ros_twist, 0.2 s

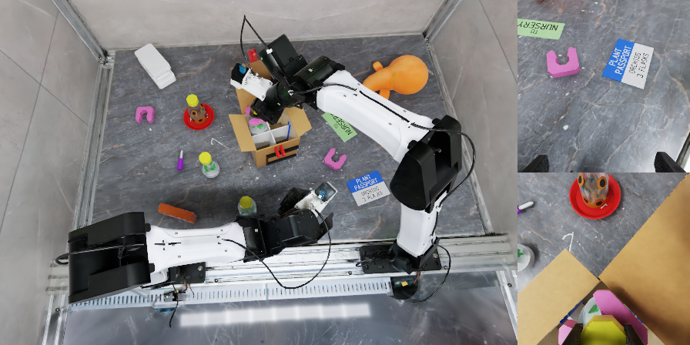R 381 48 166, 25 49 -84, 87 -48 -2, 31. L 132 -88 111, 48 -65 -59, -79 -62 4, 73. Camera -21 53 804, 34 0 -94, -5 -100 -2

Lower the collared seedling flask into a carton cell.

right_twist: {linear: {x: -0.007, y: -0.003, z: -0.007}, angular: {x: 0.01, y: 0.01, z: 0.00}}
right_gripper: {position: 0.000}
left_twist: {linear: {x: 0.000, y: 0.000, z: 0.000}, angular: {x: 0.00, y: 0.00, z: 0.00}}
left_gripper: {position: 0.074}
